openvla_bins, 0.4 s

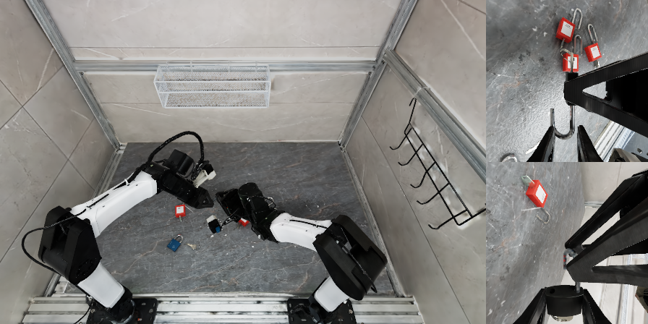R -78 131 839, -70 -17 69, -32 -79 -52, 32. L -122 144 816, 57 49 66, 69 14 -71, 24. Camera 880, 0 -65 -76

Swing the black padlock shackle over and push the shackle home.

129 127 129 128 129 129 0 131 134 132 128 128 128 67
